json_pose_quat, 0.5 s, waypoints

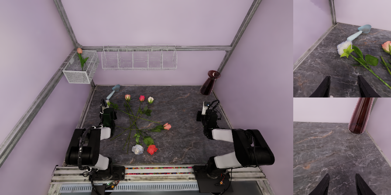R 374 -335 105, 90 -20 -39, -17 -98 11, 45. L 374 357 109, 84 36 -40, 38 -92 -3, 46. Camera -154 86 866, 66 -2 -75, -1 -100 1
{"right": {"position": [0.374, -0.335, 0.105], "rotation": [0.093, 0.833, -0.043, 0.543], "gripper": 0.045}, "left": {"position": [0.374, 0.357, 0.109], "rotation": [0.119, -0.824, -0.154, -0.533], "gripper": 0.046}}

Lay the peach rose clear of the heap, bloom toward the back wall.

{"right": {"position": [0.323, -0.348, 0.133], "rotation": [0.062, 0.915, -0.070, 0.392], "gripper": 0.024}, "left": {"position": [0.356, 0.308, 0.147], "rotation": [0.005, -0.870, -0.014, -0.493], "gripper": 0.035}}
